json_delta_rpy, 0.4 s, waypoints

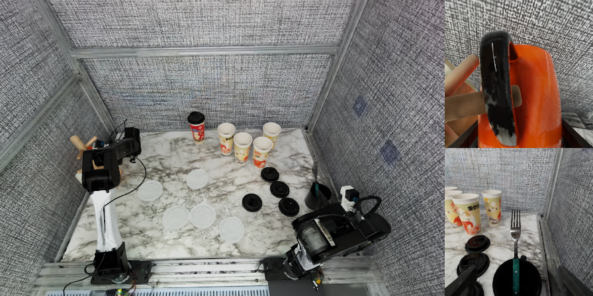R 221 -470 166, 99 11 -7, 11 -99 4, 85. L 484 511 99, 4 96 -29, 96 4 27, 76. Camera -170 -67 874, 66 0 -75, -2 -100 -2

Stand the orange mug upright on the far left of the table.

{"right": {"position": {"x": 2.5, "y": 57.3, "z": 23.3}, "rotation": {"roll": 3.2, "pitch": 1.3, "yaw": 1.7}, "grip": 1.00}, "left": {"position": {"x": 15.7, "y": 7.7, "z": -9.8}, "rotation": {"roll": 0.1, "pitch": 2.3, "yaw": -0.1}, "grip": 0.40}}
